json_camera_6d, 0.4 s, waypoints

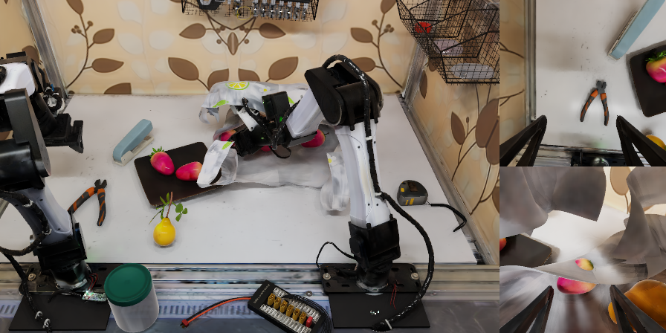R -33 -80 1200, -67 3 74, 64 -50 59, 74. L -438 -39 981, -2 51 86, 100 -5 6, 92. Camera 756, 0 -76 -65
{"right": {"position": [-0.033, -0.080, 1.200], "rotation": [-0.384, -0.868, -0.316, 0.636, -0.497, 0.590], "gripper": 0.074}, "left": {"position": [-0.438, -0.039, 0.981], "rotation": [-0.072, -0.858, 0.509, 0.997, -0.051, 0.056], "gripper": 0.092}}

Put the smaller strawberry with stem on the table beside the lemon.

{"right": {"position": [-0.046, -0.072, 1.217], "rotation": [-0.391, -0.875, -0.285, 0.648, -0.482, 0.591], "gripper": 0.074}, "left": {"position": [-0.438, -0.039, 0.981], "rotation": [-0.072, -0.858, 0.509, 0.997, -0.051, 0.057], "gripper": 0.092}}
